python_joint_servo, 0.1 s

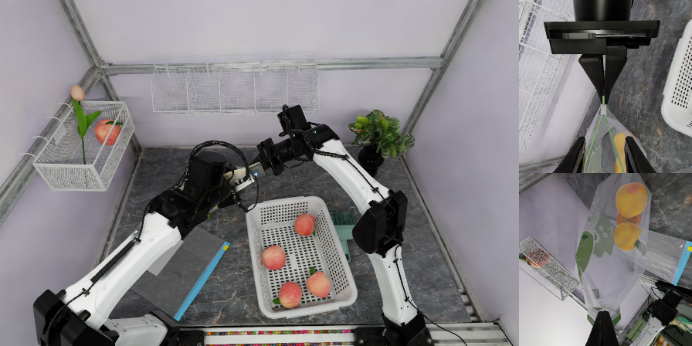R joints 30 130 136 -56 -47 86, 413 79 263, 1 85 -52, -62 -40 -67, 2. L joints -33 73 70 -28 -10 49, 346 113 299, 79 -33 -52, -61 -39 -69, 33. Camera -125 53 875, 64 -1 -77, -2 -100 -1
right.servo_j([0.529, 2.275, 2.366, -0.975, -0.824, 1.496])
right.gripper.move(0.002)
left.servo_j([-0.573, 1.268, 1.221, -0.495, -0.168, 0.859])
left.gripper.move(0.033)

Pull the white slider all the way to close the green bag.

right.servo_j([0.529, 2.275, 2.367, -0.975, -0.824, 1.495])
right.gripper.move(0.000)
left.servo_j([-0.559, 1.314, 1.226, -0.456, -0.154, 0.865])
left.gripper.move(0.034)
